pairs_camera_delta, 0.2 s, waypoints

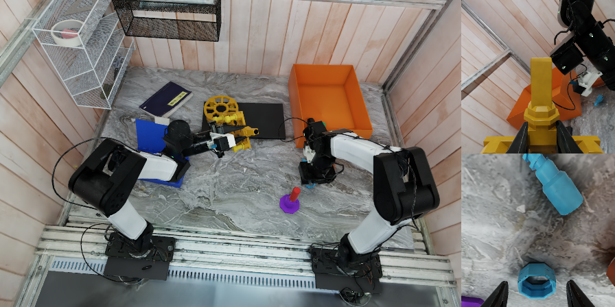R 272 96 964, -1 53 85, 100 -7 5, 54. L 35 -62 822, 96 -26 8, 24 95 21, 22. Camera 894, 1 -52 -85

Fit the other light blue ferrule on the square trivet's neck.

R: position x=-1 y=+2 z=+6 rotation rx=-0.5 ry=+0.0 rz=-0.2 grip=-9 | L: position x=+0 y=+0 z=+0 grip=-22
